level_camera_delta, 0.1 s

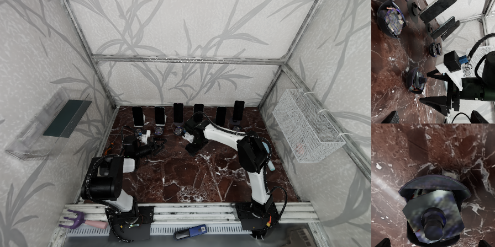R 79 808 451, -7 99 9, 70 -2 71, 84. L -107 733 445, 83 21 52, 28 -96 -7, 72. Camera 854, 2 78 63, 100 -3 0

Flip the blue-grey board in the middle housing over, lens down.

R487483516515489520483 L500500500500500500499
